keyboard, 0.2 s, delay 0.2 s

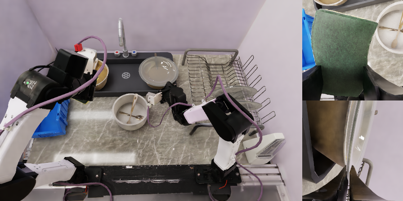R 100 756 556, -40 29 87, -10 -96 27, 6. L -228 523 361, -6 71 71, 97 22 -14, 53. Camera 860, 2 86 52, 100 -2 0

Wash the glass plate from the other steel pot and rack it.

R> a3 r17 s4 q1 x6 L> d25 w11 x22
